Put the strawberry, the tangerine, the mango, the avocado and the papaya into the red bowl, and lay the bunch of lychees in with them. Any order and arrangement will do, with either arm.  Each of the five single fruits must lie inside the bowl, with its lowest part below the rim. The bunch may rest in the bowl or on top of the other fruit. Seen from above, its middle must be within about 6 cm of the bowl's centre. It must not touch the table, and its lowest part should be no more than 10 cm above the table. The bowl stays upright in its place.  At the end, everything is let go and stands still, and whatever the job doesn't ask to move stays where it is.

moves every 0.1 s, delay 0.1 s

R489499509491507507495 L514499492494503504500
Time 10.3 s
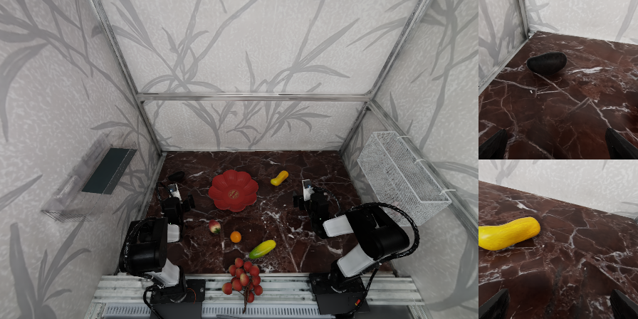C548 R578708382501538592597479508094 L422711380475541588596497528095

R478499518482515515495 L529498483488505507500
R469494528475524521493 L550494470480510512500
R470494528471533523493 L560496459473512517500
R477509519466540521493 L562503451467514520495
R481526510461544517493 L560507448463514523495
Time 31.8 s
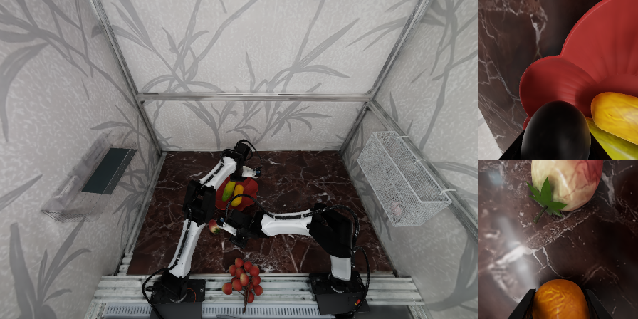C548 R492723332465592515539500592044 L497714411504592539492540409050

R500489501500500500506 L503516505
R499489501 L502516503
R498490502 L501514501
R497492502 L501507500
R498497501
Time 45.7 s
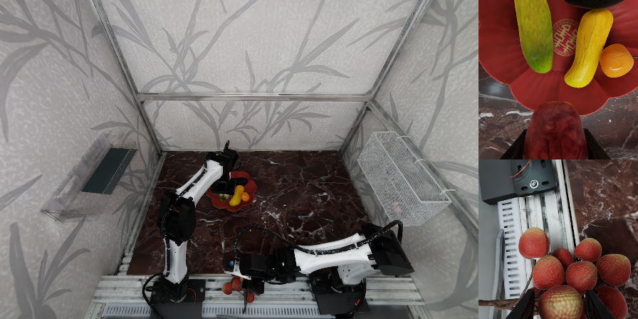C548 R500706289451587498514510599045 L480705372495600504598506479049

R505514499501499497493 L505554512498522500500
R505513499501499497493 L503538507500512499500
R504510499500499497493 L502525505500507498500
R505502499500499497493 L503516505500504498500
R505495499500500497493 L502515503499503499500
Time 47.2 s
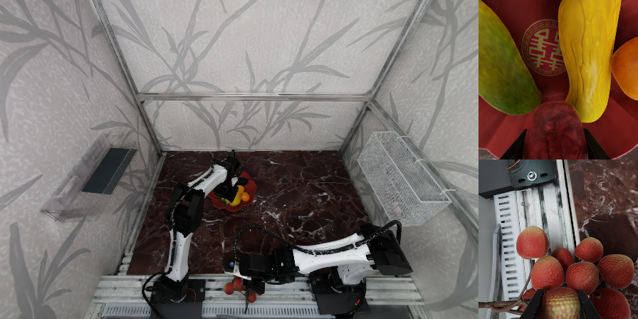C548 R502708289454589498514509599031 L481719376495600503592505461049

R499496500 L500498499
R498496500 L500498500
R498496500 L500498499
R497497500 L500498499
R496497500 L500498500
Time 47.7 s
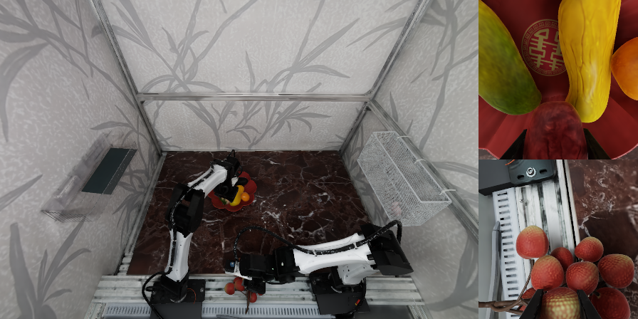C548 R503708289455589498514509599031 L481719376495600503592505461049

R496497500 L500498500
R496497500 L500498500
R496497500 L500498500
R496497500 L500498501
R496497500 L500498501
R496497500 L500498501
R496498500 L500498501
R497498500 L500498501
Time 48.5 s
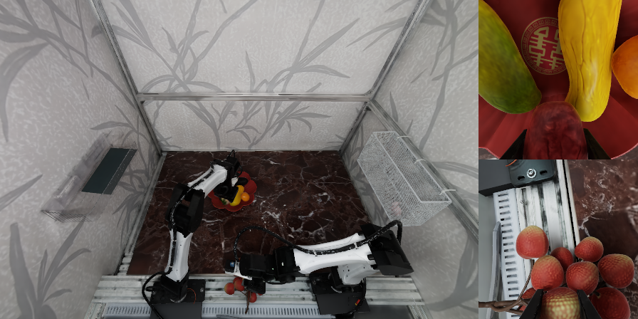C548 R502707289454589498514509599031 L481719375495600502592505461049

R498499500 L500498501
L500498501
L500498501
L500498501
L500498501
R505488502 L500490500501500500515
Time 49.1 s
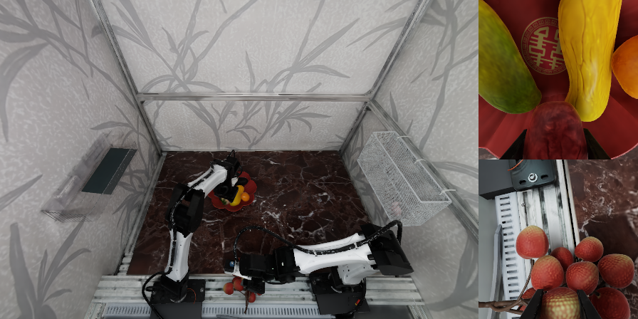C548 R502707289454589498514509599031 L481719375495600502592505461049

R510475504 L499481500501500500515
R513462523500504499500 L491465493501498499510
R515458542500508497500 L482452486502496499500
R513469562500512494500 L465450473501491499500
R511483569499512491500 L453455462500487500500
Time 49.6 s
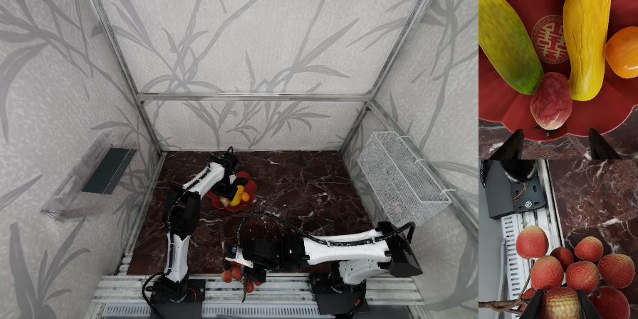C548 R501690301447585504523509597031 L477706373496600505593505464063

R507495571498511490500 L444471452497485501500
R502504570497510489500 L442484448495485501500
R498507569496509490500 L451494455495488501500
R496506568496509491500 L459497463496491501500
R495503569496510493500 L478501477497496501500
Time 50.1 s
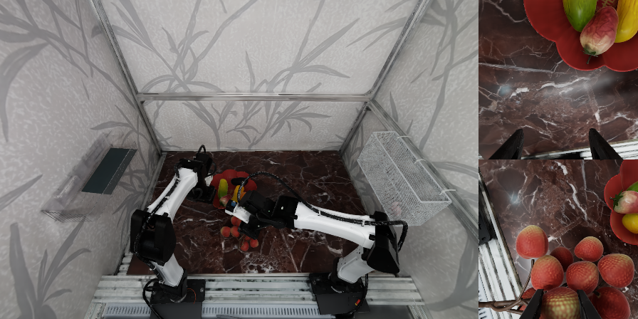C548 R499683331452586514541508591031 L456695357496600505598505481063

R495503569496510494500 L490505487497499501500
R495504569495511495500 L498508495497501500500
R495505569494511495500 L500509497497502500500
R494511569494512495500 L500509497497502500500
R493516569494512495500 L500508497497502500500
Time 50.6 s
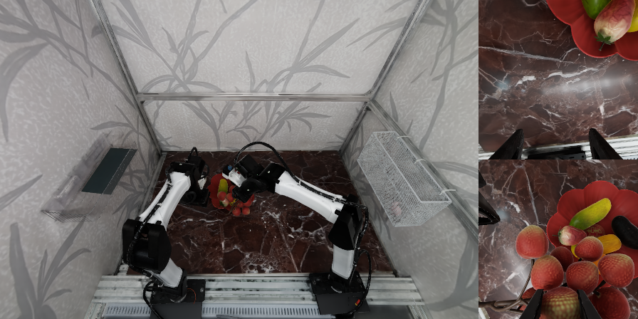C548 R494676364454585524557507582031 L452694353495600504599505485063

R492533559493510495500 L500507498
R492548551492509494500 L500505500
R496557528491506493500 L500504500
R497558511492504494500 L500504501
R502543499493502495500 L501503501
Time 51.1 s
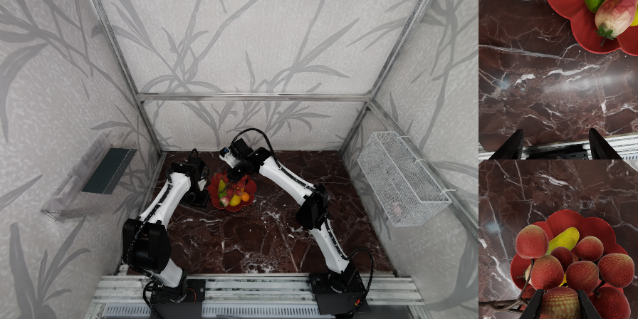C548 R488684388457586529566508575031 L452695352495600503598505483063

R502527498496502497500 L501502501
R500515500498502499500
R500514500497502499500
R502514499497502498500
R502514498497502498500
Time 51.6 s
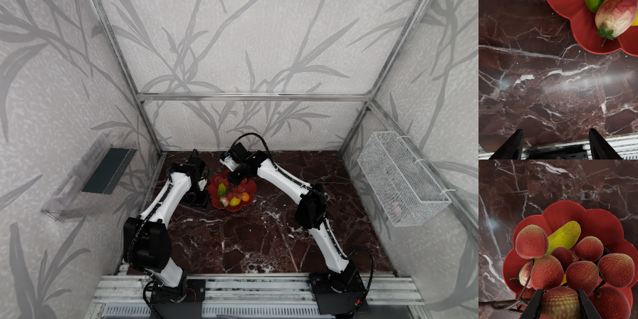C548 R488689388459587527567509574031 L452696353495600502598505483063

R502513498497501498500
R502512499497501498500
R501508500
R500507499
R500506499
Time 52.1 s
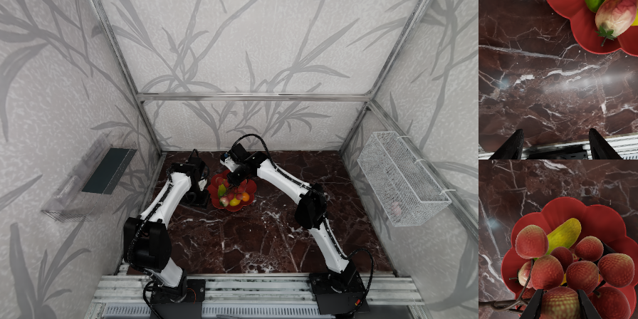C548 R489691388460588526568509573031 L452696353495600502598505483063

R501504499
hold
hold
hold
hold
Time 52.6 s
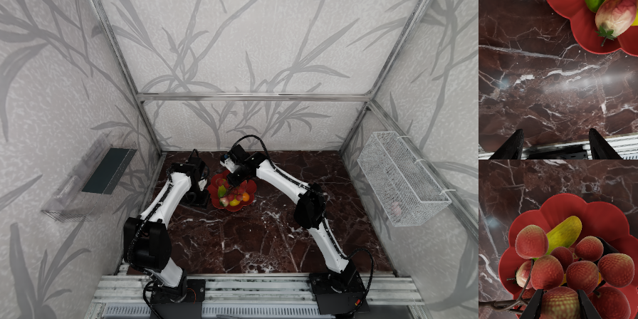C548 R489693388461588525568509573031 L452696353495600502598505483063

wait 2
R500498500
R500498500
R499498500
R499498500
R499498500
R500498501
R500498501
R501490500501500500522
R503483498501499500522
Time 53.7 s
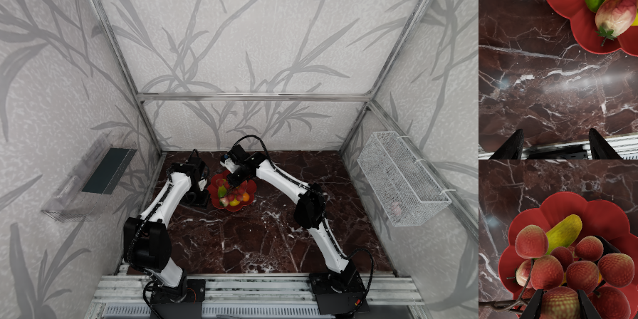C548 R489693388461589525568509573034 L452696353495600502598505483063

R510468494501500500514
R518461489
R530455478
R540446470
R544448467
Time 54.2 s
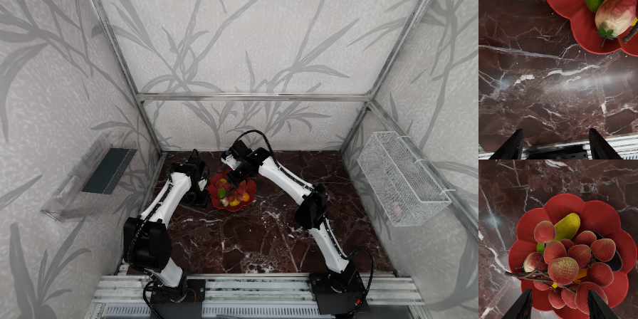C548 R494682383462589524568510573052 L452696353495600502598505483063

R542457469
R527478480
R515495490
R506504497
R505507498
